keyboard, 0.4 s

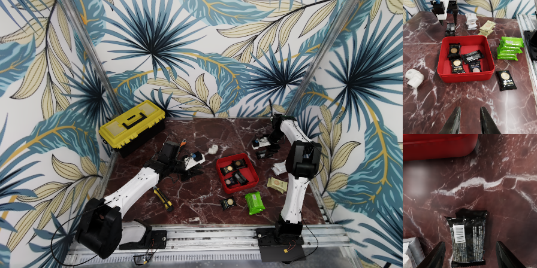R 383 834 546, -19 98 -5, -21 1 98, 59. L 8 720 360, 83 54 15, 19 -1 -98, 22. Camera 895, 2 78 62, 100 -2 0

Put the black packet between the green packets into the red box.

R> d8 f6 w3 e1
